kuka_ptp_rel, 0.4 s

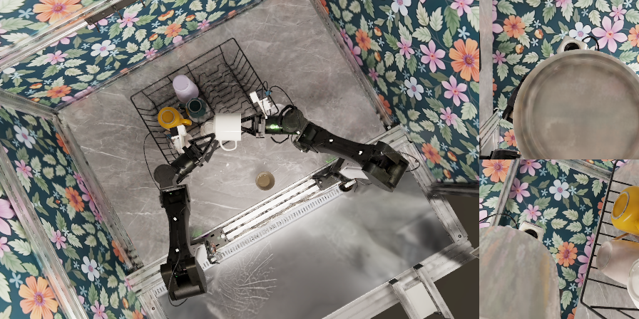R joints 30 80 37 40 -30 68, 320 -29 243, 51 86 -5, 28 -22 -93, 6. L joints -15 81 43 37 62 -93, 311 65 268, 22 -98 -3, 7 -2 100, 92. Camera 170 44 1216, 5 -2 -100, -48 -87 0

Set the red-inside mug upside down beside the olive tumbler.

R: PTP_REL {A1 0.06, A2 -0.06, A3 -0.03, A4 -0.04, A5 0.22, A6 0.02}
R: GRIP(0.0)
L: PTP_REL {A1 -5.85, A2 4.94, A3 4.20, A4 0.75, A5 -5.94, A6 0.22}
L: GRIP(91.8)
